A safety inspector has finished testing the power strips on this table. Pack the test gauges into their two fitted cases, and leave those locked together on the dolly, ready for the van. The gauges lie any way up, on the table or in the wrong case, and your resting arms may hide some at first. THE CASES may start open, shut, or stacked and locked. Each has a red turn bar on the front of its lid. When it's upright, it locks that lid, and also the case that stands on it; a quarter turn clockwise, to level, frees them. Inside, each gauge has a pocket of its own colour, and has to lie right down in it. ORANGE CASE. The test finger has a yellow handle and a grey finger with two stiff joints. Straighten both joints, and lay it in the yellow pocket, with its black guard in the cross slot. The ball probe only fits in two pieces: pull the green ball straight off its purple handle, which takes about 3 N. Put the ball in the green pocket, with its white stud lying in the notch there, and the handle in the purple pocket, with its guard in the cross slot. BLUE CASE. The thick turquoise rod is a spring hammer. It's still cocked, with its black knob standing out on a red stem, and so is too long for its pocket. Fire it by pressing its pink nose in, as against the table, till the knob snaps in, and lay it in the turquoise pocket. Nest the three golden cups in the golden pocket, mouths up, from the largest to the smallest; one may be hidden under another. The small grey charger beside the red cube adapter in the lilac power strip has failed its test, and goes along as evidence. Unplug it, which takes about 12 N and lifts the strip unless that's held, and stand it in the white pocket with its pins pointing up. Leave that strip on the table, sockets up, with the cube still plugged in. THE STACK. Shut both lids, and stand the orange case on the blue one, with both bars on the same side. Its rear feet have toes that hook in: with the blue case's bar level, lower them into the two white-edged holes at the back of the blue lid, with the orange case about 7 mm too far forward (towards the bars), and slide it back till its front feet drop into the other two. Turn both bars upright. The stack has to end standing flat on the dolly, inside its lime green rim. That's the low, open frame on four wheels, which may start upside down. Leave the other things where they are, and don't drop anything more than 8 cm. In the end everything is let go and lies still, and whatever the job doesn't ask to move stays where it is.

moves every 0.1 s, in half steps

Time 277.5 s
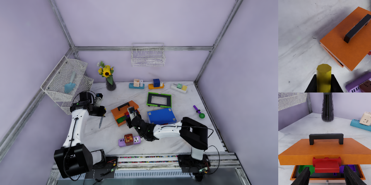C550 R479683357447526580584502555057 L435676357525586544596482480020

R495508513546504525500
R499512508534504516500
R500504504521504511500
R502494501514502508500
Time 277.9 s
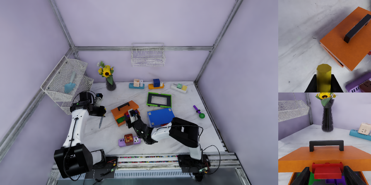C550 R478683359446509584584502554057 L435676357525586544596482480020

R504504500507502503500
R505518498
R505528498502502494500
R505532498501502492500
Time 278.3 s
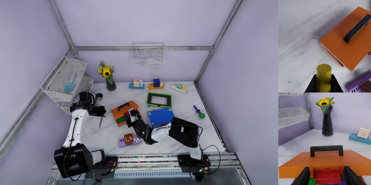C550 R478681359446505584584503554057 L435676357525586544596482480020

R503530499499500491500
R503520499499500493500
R500506500
hold
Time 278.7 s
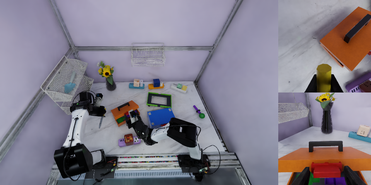C550 R479684359447507584584500554057 L435676357525586544596482480020

hold
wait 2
R500502500500500500477
R500502500500500500477
R500502500500500500487
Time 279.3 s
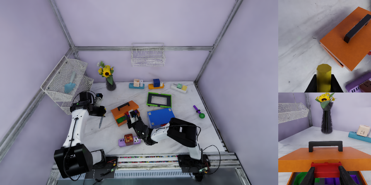C550 R479684359447507584585500553040 L435676357525586544596482480020

R500502500500500500494
R500502500500500500494
R500502500500500500494
R499498502496500498504
R497496503494500498500
R493484512485500490500
R487470521474500483500
R484462528463498479500
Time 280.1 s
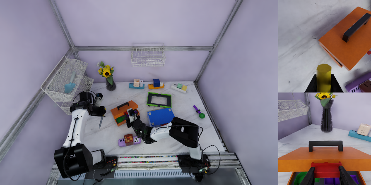C550 R477682360448514584585499553040 L435676357525586544596482480020

R483458530460496477500
R485460531458496476500
R488462530457496478500
R489464526457496478500
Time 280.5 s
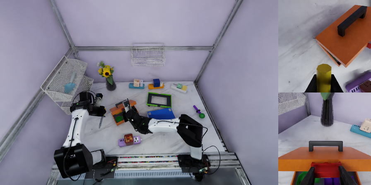C550 R472677366450535580585499553040 L435676357525586544596482480020

R491468527457496478500
R489472526459498479500
R490478524464500483500
R494482519469500485500
